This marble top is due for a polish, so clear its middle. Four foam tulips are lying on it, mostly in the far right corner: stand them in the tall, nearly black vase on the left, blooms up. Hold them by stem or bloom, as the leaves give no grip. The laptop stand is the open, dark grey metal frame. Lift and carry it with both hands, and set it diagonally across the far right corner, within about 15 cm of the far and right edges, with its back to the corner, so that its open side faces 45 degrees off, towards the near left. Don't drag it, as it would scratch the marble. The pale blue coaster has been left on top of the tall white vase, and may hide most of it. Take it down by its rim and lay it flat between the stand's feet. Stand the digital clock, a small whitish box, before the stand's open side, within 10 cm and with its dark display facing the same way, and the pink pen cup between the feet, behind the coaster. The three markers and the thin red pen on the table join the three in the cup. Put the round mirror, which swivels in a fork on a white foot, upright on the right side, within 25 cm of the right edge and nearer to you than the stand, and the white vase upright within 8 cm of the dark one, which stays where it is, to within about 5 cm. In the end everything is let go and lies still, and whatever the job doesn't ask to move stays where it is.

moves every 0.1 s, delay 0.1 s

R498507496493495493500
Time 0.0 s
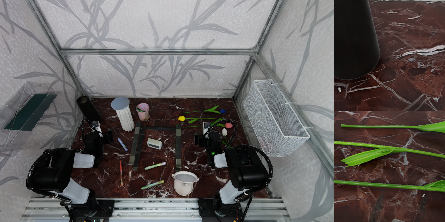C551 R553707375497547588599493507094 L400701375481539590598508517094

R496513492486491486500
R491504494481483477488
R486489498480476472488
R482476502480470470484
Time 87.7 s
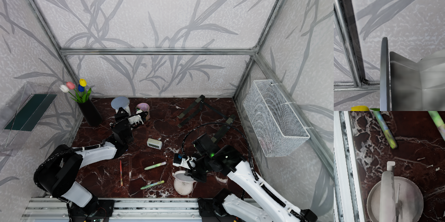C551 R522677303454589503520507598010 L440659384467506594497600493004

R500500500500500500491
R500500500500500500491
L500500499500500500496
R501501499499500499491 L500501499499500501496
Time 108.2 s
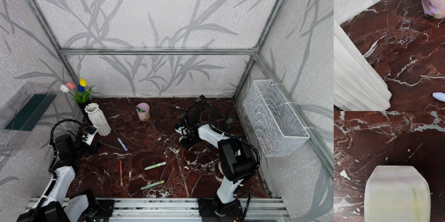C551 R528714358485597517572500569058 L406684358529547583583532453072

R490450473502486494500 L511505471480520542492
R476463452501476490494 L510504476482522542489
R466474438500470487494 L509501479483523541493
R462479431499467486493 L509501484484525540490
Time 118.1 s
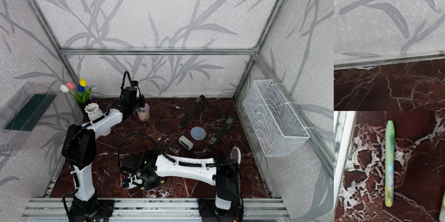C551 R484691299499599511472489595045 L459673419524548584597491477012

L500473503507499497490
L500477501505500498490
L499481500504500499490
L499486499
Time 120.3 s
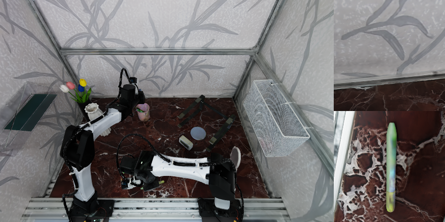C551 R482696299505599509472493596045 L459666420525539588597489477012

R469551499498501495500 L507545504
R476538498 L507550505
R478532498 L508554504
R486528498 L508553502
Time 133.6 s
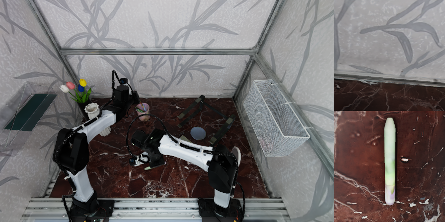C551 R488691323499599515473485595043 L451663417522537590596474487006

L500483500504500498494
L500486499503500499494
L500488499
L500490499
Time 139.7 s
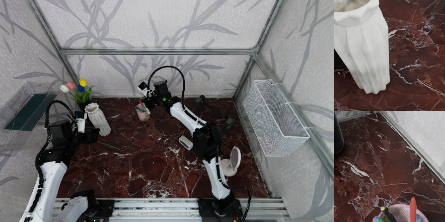C551 R462668405428547550555495583012 L404665355510560579599500487075

R488467522515502517490 L501496498
R494455513515501513490
R498449509514501511490
R499449508513501510490
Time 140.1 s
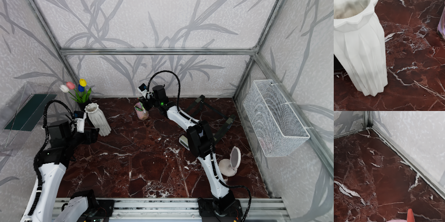C551 R458674411425539553557498582012 L405663354512559580599500485075

R500452507512501509490
R500453507512501509490
R500455506512501508490
R500460504510501507490
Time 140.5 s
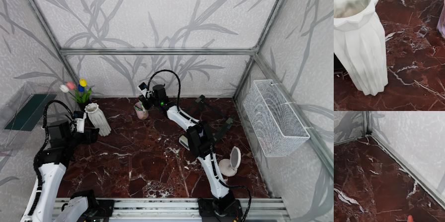C551 R458672412424536555558498582012 L405663354512559580599500485075

R501470502507501505490
R502480500504500503490
R503486499503500501490
R503489499
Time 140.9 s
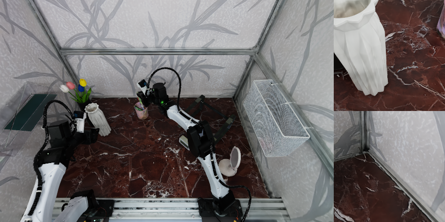C551 R457665414422527557558495581012 L405663354512559580599500485075

R503490499
R502491499
R501495499
hold
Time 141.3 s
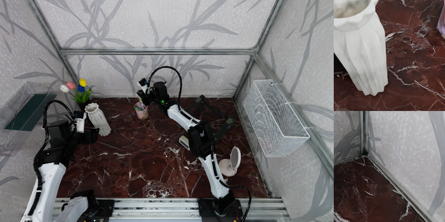C551 R457662414422526558558494581012 L405663354512559580599500485075

R500504499
R500505500
R500505500
R500505500
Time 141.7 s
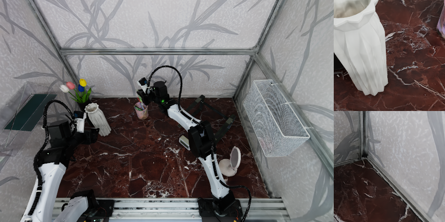C551 R457661414422525558558494581012 L405663354512559580599500485075

R500505500
R500505500
R500505500
R500505500
R500505500
R500504500
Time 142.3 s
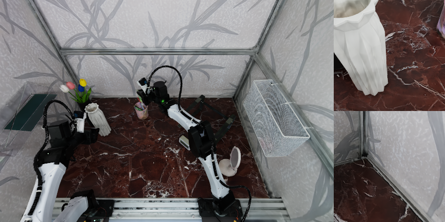C551 R457661413422525558558493581012 L405664354512559580599500485075

R500504500
R500503500
R494504504
R488504507500501501490
R486511508
R486528508501501501490
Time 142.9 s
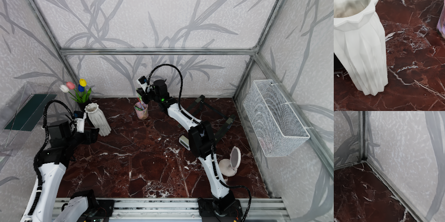C551 R457657414422523558558492581012 L405664354512559580599500485075

R490551506
R491560504
R492563501497501499490
R492560500
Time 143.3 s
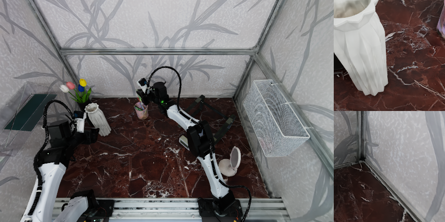C551 R456664415422522559558492581012 L405663354512559580599500485075

R493555500
R494552500
R495549500499501500490
R496548500
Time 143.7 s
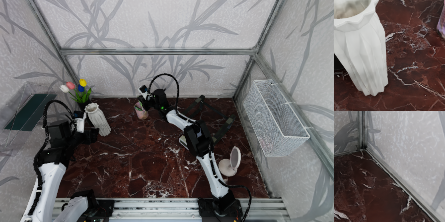C551 R456675415422523558558492581012 L405663354512559580599500485075

R497545500
R498544500497501499490
R498538500497501499514
R498533500497501499510
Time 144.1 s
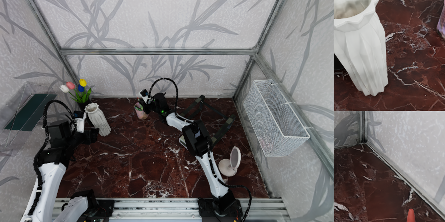C551 R456681414422523558558492581012 L405663354512559580599500485075

R498529500497501499515
R498529500497501499506
R498530499496501499500
R498528499496501498500
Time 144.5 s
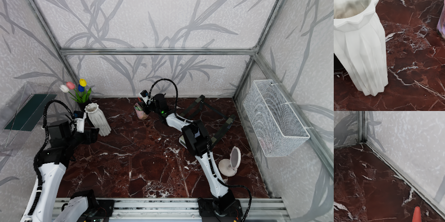C551 R456683415422523558558492581028 L405663354512559580599500485075

R498519499497501499500
R498506500
R498496499
R498494499
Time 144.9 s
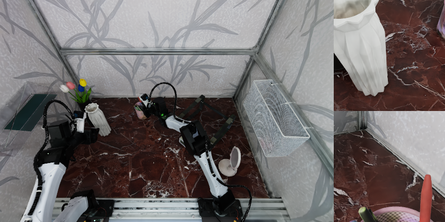C551 R456691414423527558559494581028 L405663354512559580599500485075

R504490497
R509486495
R523478491499506500508
R536462489499511500508
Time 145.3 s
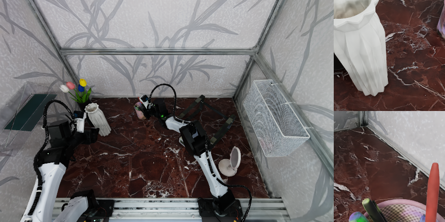C551 R457694413423529557559496581030 L405663354512559580599500485075

R547465478496523499540
R554479470492532497540
R546498464489531495540
R532510463489525495522
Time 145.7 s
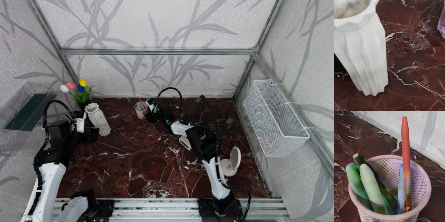C551 R470693404438539569574499567078 L405663354511559580599500485075

R510507481494513497511
R498502498497504498500
R496493508
R498492509
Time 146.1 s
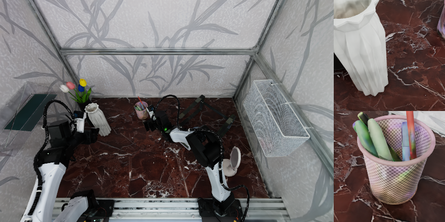C551 R471697395448546572581500559093 L405663354511559580599500486075

R501497506
R502501504
R502501504
R502501504
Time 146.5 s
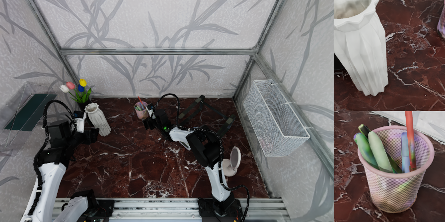C551 R470695396447545572581501559093 L405663354511559580599500486075

R502500504
R502500503
R502500502
hold
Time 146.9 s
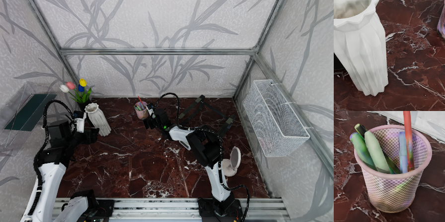C551 R471695397448546572581500558093 L405663354511559580599500486075

hold
hold
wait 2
R497503505
R493507510
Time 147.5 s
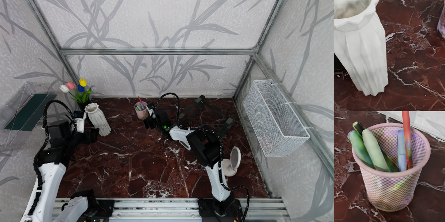C551 R471696397448546572581500558093 L405663354511559580599500486075

R485515522499501500500
R480521532
R478522534
R481521530
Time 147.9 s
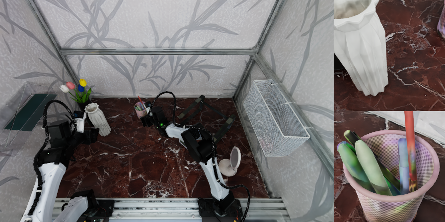C551 R465700405448545572581500558093 L405663354511559580599500486075

R485518523
R486513520
R486512519
R486513519
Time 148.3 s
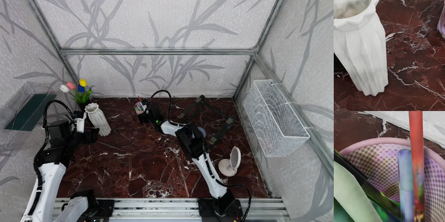C551 R459706414448546573582500558093 L405663354511559580599500486075

R488512517
R490512514
R495508508499500499500
R498504504
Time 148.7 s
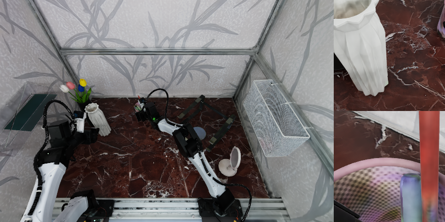C551 R455708420448545573582500558093 L405663354511559580599500486075

R500502500
hold
R500500500500500500460
R500500500500500500460
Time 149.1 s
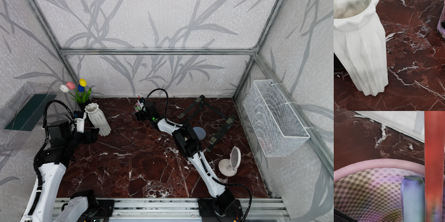C551 R454709420449546573582500558093 L405663354511559580599500486075

R500500500500500500460
R500500500500500500460
R500500500500500500460
R500501500
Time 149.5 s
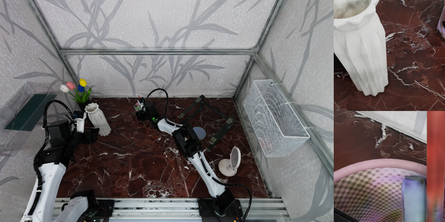C551 R454709420448546572582500558084 L405663354511559580599500486075

R501502500
R501497499499500499490
R502492499498500499490
R504477499498502499490
R506462500499503500490
R520446494501508500490
R533430488502512502490
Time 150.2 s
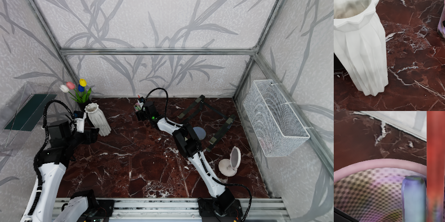C551 R455709420450549572582500557084 L405663354511559580599500486075

R546417480503516503490
R550404479506518505490
R554401480509519507490
R557407480509520507490
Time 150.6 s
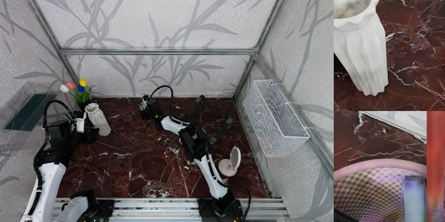C551 R467697413462554575589498546084 L405663354511559580599500486075

R564422481508523506490
R570436482507526506490
R576451482506528505490
R579459482506529505490
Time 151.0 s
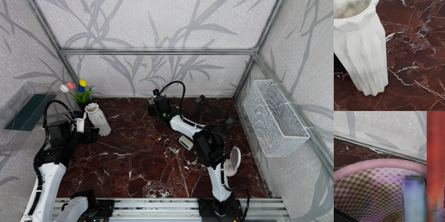C551 R485680408477551583596498527084 L405663354511559580599500486075

R581465484506530504490
R582467484507530504490
R582470484507531504490
R582473483507531504490
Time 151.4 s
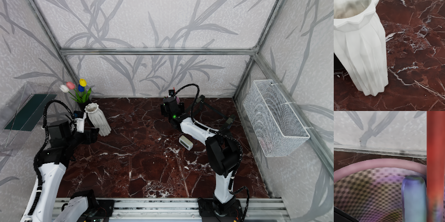C551 R505676404498551586600497504084 L405663354511559580599500486075

R582475483508531504490
R581478483508530504490
R580482485508530503490
R578486487509530503490
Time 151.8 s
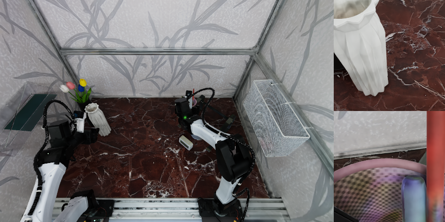C551 R532675402525550583596497473084 L405663354511559580599500486075

R571497492509528503490
R565506496510527503490
R555518504511524503490
R548532512511523502490
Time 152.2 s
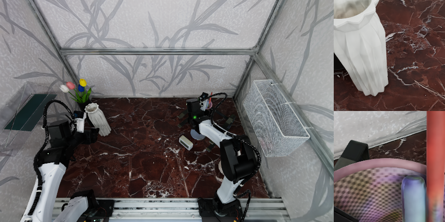C551 R554678401546548575586498448084 L405663354511559580599500486075

R541547514507520501490
R536551512506517501490
R524538505505512500490
R514524501505507500490
